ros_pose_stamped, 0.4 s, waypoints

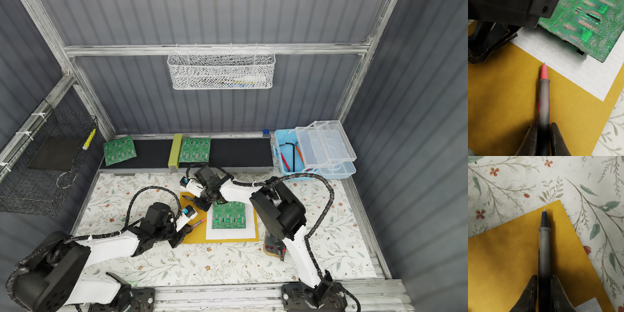R 351 90 27, 23 51 -83, 91 -42 -1, 11. L 234 120 23, 38 -54 -75, -82 -58 0, 12. Camera -118 -56 891, 63 -1 -78, -3 -100 -1
right_pose: {position: {x: 0.3512, y: 0.0901, z: 0.0266}, orientation: {x: -0.806, y: -0.513, z: -0.245, w: 0.162}}
right_gripper: {position: 0.0115}
left_pose: {position: {x: 0.2341, y: 0.1202, z: 0.0226}, orientation: {x: 0.831, y: -0.430, z: 0.315, w: 0.161}}
left_gripper: {position: 0.0117}

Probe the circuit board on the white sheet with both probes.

right_pose: {position: {x: 0.3510, y: 0.0915, z: 0.0230}, orientation: {x: -0.806, y: -0.510, z: -0.255, w: 0.160}}
right_gripper: {position: 0.0000}
left_pose: {position: {x: 0.2342, y: 0.1203, z: 0.0226}, orientation: {x: 0.831, y: -0.429, z: 0.315, w: 0.160}}
left_gripper: {position: 0.0000}
